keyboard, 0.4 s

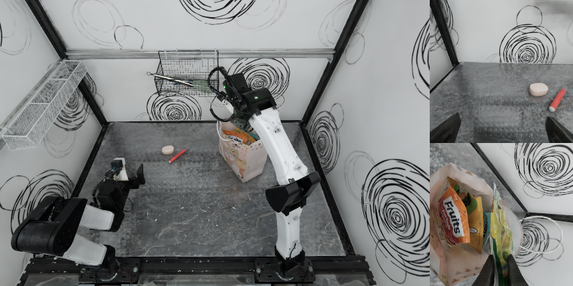R 120 536 564, 21 75 62, 61 -60 52, 12. L -355 745 483, -3 14 99, 100 0 3, 93. Camera 879, 0 77 64, 100 0 0

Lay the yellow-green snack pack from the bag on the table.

R> a2 r1 i2 j1 x2
